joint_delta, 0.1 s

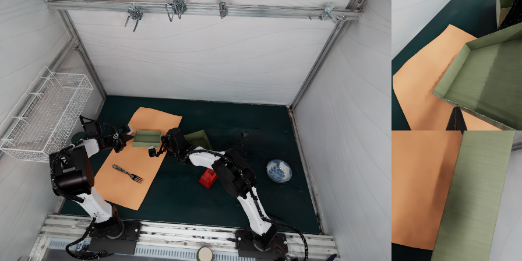R joints 48 128 85 13 0 -77, 408 158 93, 57 64 -52, 51 21 83, 0. L joints 21 101 54 -10 52 70, 400 314 109, 60 -61 -52, -79 -54 -29, 0. Camera -130 -40 977, 57 4 -82, 7 -100 0

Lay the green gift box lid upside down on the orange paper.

R512535517538532428500 L502496476505445595500
